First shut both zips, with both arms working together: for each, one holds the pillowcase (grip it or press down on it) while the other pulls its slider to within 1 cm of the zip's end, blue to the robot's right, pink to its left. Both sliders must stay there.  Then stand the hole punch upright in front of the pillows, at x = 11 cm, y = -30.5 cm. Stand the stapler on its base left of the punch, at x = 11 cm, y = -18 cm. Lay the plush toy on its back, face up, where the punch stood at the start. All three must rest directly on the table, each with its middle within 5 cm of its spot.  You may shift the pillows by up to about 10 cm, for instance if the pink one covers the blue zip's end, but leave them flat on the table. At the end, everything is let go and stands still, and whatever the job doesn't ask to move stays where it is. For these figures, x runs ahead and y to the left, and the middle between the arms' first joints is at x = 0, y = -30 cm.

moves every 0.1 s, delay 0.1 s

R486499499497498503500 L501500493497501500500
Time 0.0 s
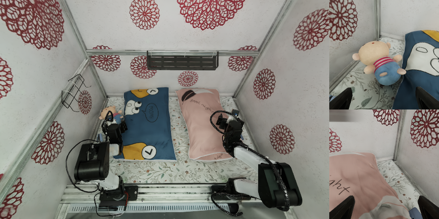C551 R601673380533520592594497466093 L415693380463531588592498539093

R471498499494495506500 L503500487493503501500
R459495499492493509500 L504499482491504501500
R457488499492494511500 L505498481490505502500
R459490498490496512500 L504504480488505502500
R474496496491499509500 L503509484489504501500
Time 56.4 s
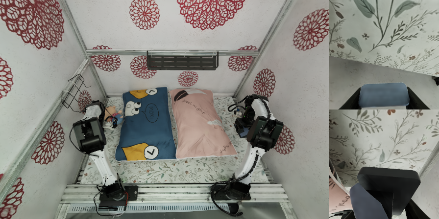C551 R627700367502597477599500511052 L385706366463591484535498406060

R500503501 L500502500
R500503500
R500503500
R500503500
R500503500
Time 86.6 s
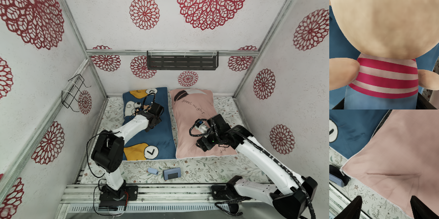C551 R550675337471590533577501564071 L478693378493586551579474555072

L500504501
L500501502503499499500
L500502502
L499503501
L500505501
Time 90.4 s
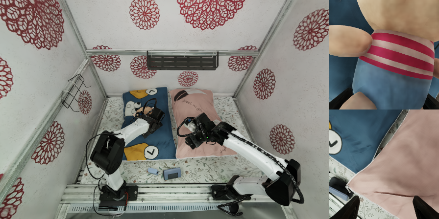C551 R536678343472590534578500562083 L477697370491589546580479556093

R457496522505505505506 L497443489509502498500
R455497522505506504506 L484453488508504500500
R459496520505505504500 L478464488507506502500
R460497519505505504500 L470475487505509504500
R462497519505505504500 L465484487504512505500
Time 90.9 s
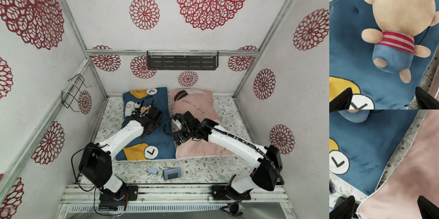C551 R520679350471588539580500559092 L474684362493587548582477553093

R460498519505505504500 L463488487504514506500
R459499519505505504500 L464487488505516505500
R459499518505505504500 L466485490506517505500
R459499518505505504500 L467485491506517505500
R461499517505505504500 L467486491507517506500
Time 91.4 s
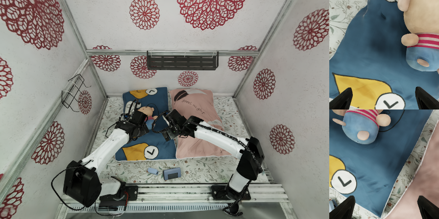C551 R506680357471585543583500556092 L456684353492588546589485544093

R463499516504505503500 L467487490507517506500
R465500515504505503500 L467488490507517506500
R468500513503504502500 L467487491508517507500
R473502510503504501500 L469487492508516507500
R477503508502503501500 L472487494508516507500
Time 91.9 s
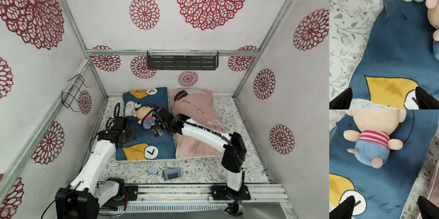C551 R492680364470582548585501552092 L439684345492588547594491533093

R486504504 L484487501508513506500
R490504502 L487487503508513506500
R491504502 L488487504508511505500
R489503502501502499500 L485486503509509505500
R490505501 L487485504509508505500
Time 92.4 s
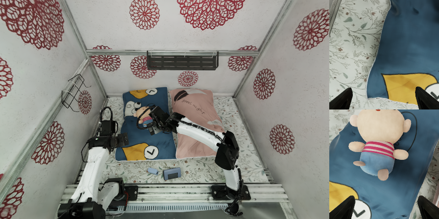C551 R486679367469581550586501551092 L430685341492588547597496525093

R492506499 L492485506509508504500
R495505498 L493486507509507504500
R497505498 L493486507509506504500
R497504498 L492486507509506504500
R497504498 L492485508509506504500
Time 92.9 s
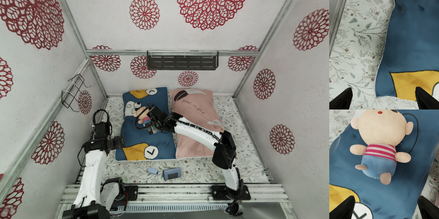C551 R485680367470581551587501550092 L427685338491587548598498521093

R497504498 L491485508509505504500
R498504498 L494485509509505504500
R499503498 L497485510509505503500
L499485511509504503500
L499485511509503503500
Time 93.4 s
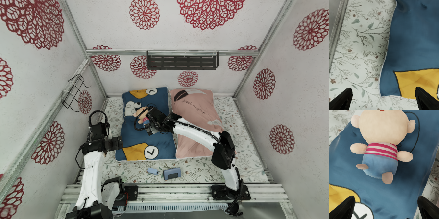C551 R484681366471581551587500550092 L424685337492587548598499518093

L498485511509503503500
L498485511509503502500
L498486511508502502500
L498489511507501502500
L499491509505501501500
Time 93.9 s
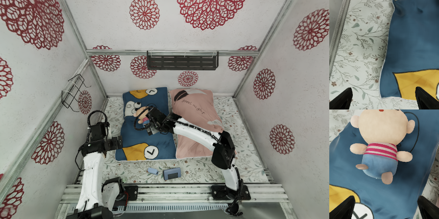C551 R484681366471581551587500549092 L424683338492585552599500517093

L499493506504501501500
L500495503
L500496502
L500497501
hold
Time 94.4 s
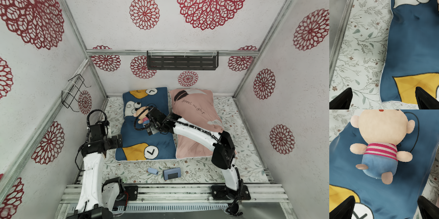C551 R484681366471581551587500549092 L424682340491583555599500516093

hold
hold
hold
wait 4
R492501497504505502500
R484502494507511504500
